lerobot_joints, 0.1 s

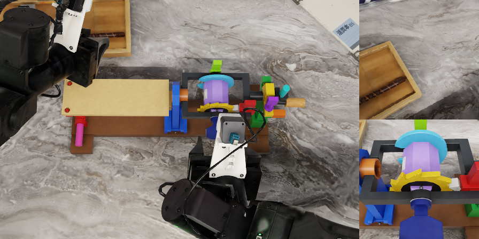R joints 70 76 37 -16 54 51, 230 -86 125, 87 2 -49, 0 -100 -4, 58. L joints -20 89 50 6 9 -1, 407 124 149, 73 -44 -53, -46 -88 10, 32. Camera -4 -6 834, 36 -2 -93, 1 -100 3
{"right_j1.pos": 69.7, "right_j2.pos": 76.4, "right_j3.pos": 37.3, "right_j4.pos": -15.6, "right_j5.pos": 54.1, "right_j6.pos": 51.2, "right_grip.pos": 62, "left_j1.pos": -20.1, "left_j2.pos": 88.7, "left_j3.pos": 50.0, "left_j4.pos": 6.1, "left_j5.pos": 9.2, "left_j6.pos": -0.7, "left_grip.pos": 35}

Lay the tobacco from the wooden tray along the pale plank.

{"right_j1.pos": 69.7, "right_j2.pos": 76.4, "right_j3.pos": 37.3, "right_j4.pos": -15.6, "right_j5.pos": 54.1, "right_j6.pos": 51.2, "right_grip.pos": 63, "left_j1.pos": -13.2, "left_j2.pos": 95.0, "left_j3.pos": 54.8, "left_j4.pos": 0.5, "left_j5.pos": 23.0, "left_j6.pos": 13.7, "left_grip.pos": 36}
